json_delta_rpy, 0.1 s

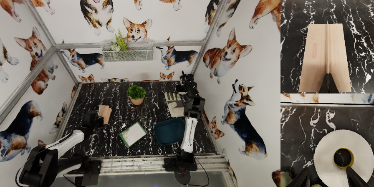R 611 -445 39, 57 4 -82, 4 -100 -2, 66. L 312 250 70, 72 -6 -69, -9 -100 -1, 2. Camera -128 -49 884, 64 -1 -77, -3 -100 -1

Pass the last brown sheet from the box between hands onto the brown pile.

{"right": {"position": {"x": -0.2, "y": -0.2, "z": -0.5}, "rotation": {"roll": 0.2, "pitch": -0.1, "yaw": 0.2}}, "left": {"grip": 0.00}}
